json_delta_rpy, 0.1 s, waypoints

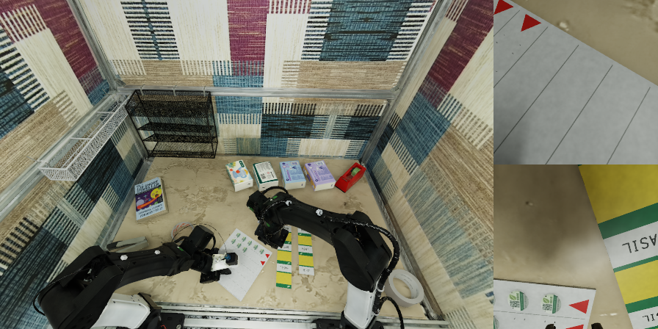R 248 -67 54, -2 1 -100, -46 -89 0, 23. L 159 83 16, 0 -66 -75, -100 0 -1, 0. Camera -102 -1 834, 69 3 -72, 3 -100 -1

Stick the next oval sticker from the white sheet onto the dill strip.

{"right": {"position": {"x": -0.5, "y": 51.0, "z": 2.5}, "rotation": {"roll": -0.8, "pitch": -0.5, "yaw": -2.4}, "grip": 0.25}, "left": {"position": {"x": -3.0, "y": 5.2, "z": -5.2}, "rotation": {"roll": 2.2, "pitch": 1.1, "yaw": 1.3}}}
